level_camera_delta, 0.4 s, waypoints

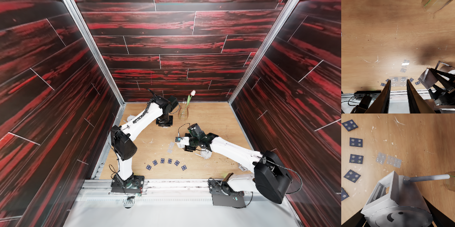R 93 702 295, -46 84 27, 11 -25 96, 72. L -39 598 374, 1 99 11, 100 0 -5, 32. Camera 795, 0 78 63, 100 1 0

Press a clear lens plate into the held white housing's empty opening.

R451477528501516550459 L498503509503500500495
